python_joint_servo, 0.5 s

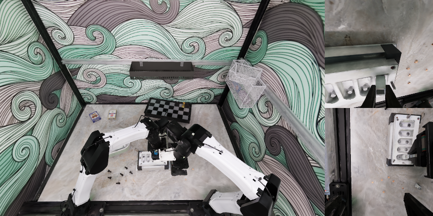R joints 44 75 76 -82 -11 -49, 144 -118 217, 0 25 -97, 100 7 2, 90. L joints -49 124 104 -63 13 -55, 260 -64 88, -8 -25 -97, 7 -97 24, 14. Camera -123 -65 854, 69 -1 -72, 0 -100 1
right.servo_j([0.770, 1.300, 1.334, -1.433, -0.190, -0.849])
right.gripper.move(0.090)
left.servo_j([-0.859, 2.162, 1.820, -1.096, 0.223, -0.952])
left.gripper.move(0.014)

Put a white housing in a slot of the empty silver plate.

right.gripper.move(0.091)
left.servo_j([-0.864, 2.162, 1.801, -1.075, 0.211, -0.961])
left.gripper.move(0.000)
